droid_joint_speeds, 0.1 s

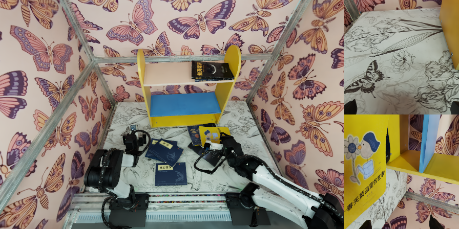R joints 37 51 27 -7 35 -73, 283 -207 173, 90 -3 -43, 43 2 90, 55. L joints -3 90 19 47 -12 2, 374 318 79, 90 16 -40, 13 -99 -11, 94. Camera -126 66 883, 64 1 -77, -1 -100 -2

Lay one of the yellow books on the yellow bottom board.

[-0.03, -0.07, -0.17, 0.06, -0.07, 0.02, 0.40, 0.00, 0.00, 0.00, 0.00, 0.00, 0.00, 0.00]
